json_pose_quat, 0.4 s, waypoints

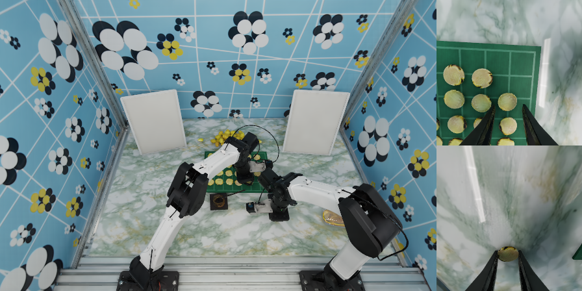R 227 -149 13, 0 -1 -100, 100 0 0, 31. L 380 -62 30, -2 -33 -95, -100 -3 3, 42. Camera -114 62 882, 62 1 -78, 0 -100 -1
{"right": {"position": [0.227, -0.149, 0.013], "rotation": [0.003, 0.708, 0.706, -0.001], "gripper": 0.031}, "left": {"position": [0.380, -0.062, 0.030], "rotation": [0.125, 0.708, -0.687, 0.109], "gripper": 0.042}}

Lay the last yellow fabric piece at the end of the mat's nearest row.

{"right": {"position": [0.237, -0.145, 0.075], "rotation": [-0.059, 0.668, 0.740, 0.051], "gripper": 0.021}, "left": {"position": [0.389, -0.032, 0.070], "rotation": [0.143, 0.716, -0.670, 0.135], "gripper": 0.052}}
